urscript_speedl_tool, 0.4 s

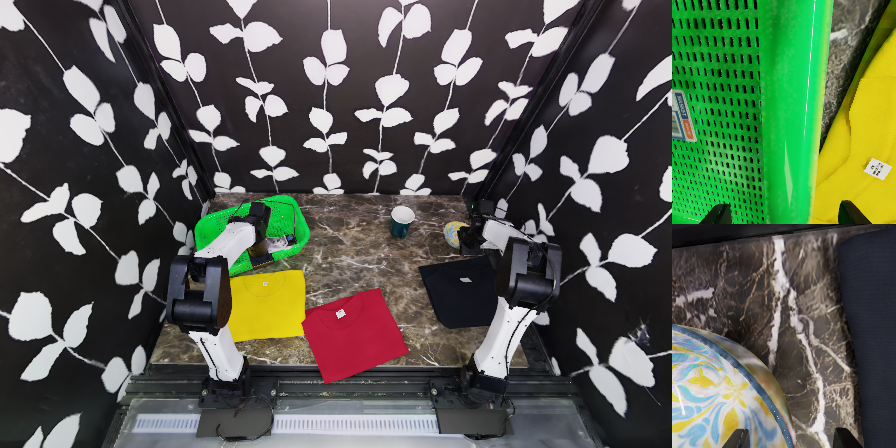R 474 831 577, 14 93 35, -5 36 -93, 44. L -239 795 501, -11 97 23, 38 25 -89, 55. Camera 880, 1 77 63, 100 -1 0

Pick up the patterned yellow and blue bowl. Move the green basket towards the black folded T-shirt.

speedl(in_tool([0.001, -0.001, -0.001, 0.01, 0.00, 0.01]), a=5) # right
rq_move(255) # right
speedl(in_tool([0.000, 0.000, 0.000, 0.00, -0.01, 0.00]), a=5) # left
rq_move(219) # left
